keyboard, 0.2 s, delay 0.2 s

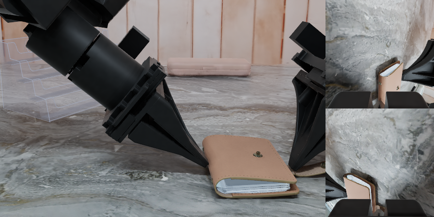R 135 171 395, -61 80 -3, 80 61 -1, 0. L 34 168 390, 77 64 2, 63 -77 3, 0. Camera 187, 0 29 96, 100 0 0

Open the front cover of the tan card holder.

R> a3 r2 q1 l2 z13
